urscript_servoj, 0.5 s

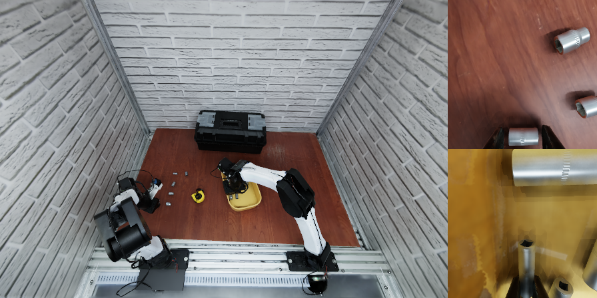R joints 46 126 95 -52 -1 31, 305 21 19, 6 10 -99, 26 -96 -8, 11. L joints 35 84 37 -32 17 55, 235 405 20, 31 -14 -94, -38 -92 1, 36. Camera -113 66 891, 63 0 -78, 1 -100 1
servoj([0.8111, 2.2015, 1.6572, -0.9032, -0.0214, 0.5496]) # right
rq_move(225) # right
servoj([0.6071, 1.4635, 0.6510, -0.5599, 0.3013, 0.9588]) # left
rq_move(157) # left

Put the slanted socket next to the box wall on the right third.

servoj([0.7905, 2.1229, 1.8322, -1.1633, -0.0264, 0.5295]) # right
rq_move(242) # right
servoj([0.4288, 1.2784, 0.8364, -0.9032, 0.2195, 0.8698]) # left
